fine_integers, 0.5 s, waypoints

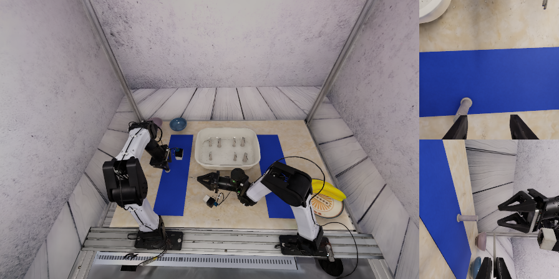R 234 138 125, 17 98 -2, 1 2 100, 3. L 300 298 144, -2 -29 -96, -100 2 1, 40. Camera -157 50 862, 65 6 -76, 4 -100 -4
23444,13815,12451,1981,21607,21135,288,30015,29787,14369,20308,-20744,2905,4011

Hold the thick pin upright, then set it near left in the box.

23441,13815,12451,1976,21607,21134,0,34958,33984,8829,19679,-18947,5165,4044
